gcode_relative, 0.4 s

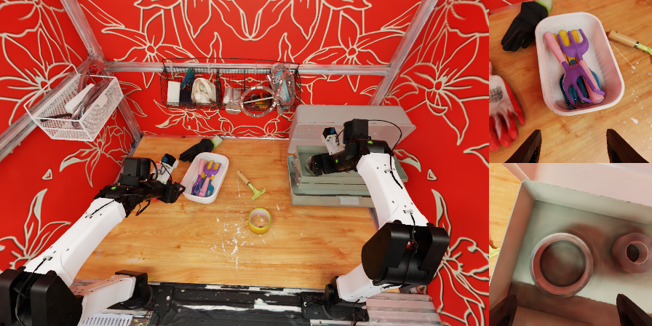R 396 -299 212, 52 13 -85, 24 -97 -1, 92. L 323 235 163, 63 -29 -72, -42 -91 1, 60. Camera -98 -34 794, 65 3 -76, 4 -100 -1

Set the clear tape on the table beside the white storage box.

T1 G91 G1 X1.4 Y0.6 Z-3.1 A0.0 B0.0 C0.0 S92.4
